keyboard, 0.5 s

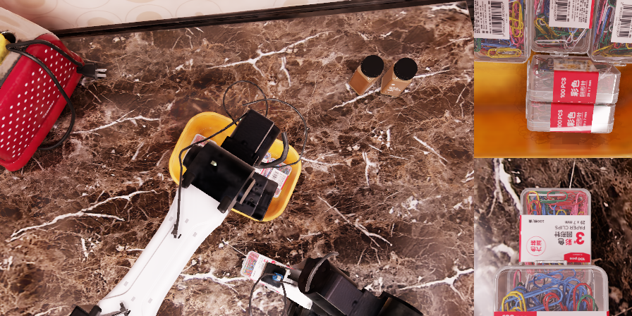R 95 845 -38, -44 88 18, 38 0 92, 48. L -8 814 127, 6 99 9, 90 -2 -43, 87. Camera 951, -1 98 22, 100 1 0

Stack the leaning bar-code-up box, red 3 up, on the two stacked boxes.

R> a6 w3 x11 L> d1
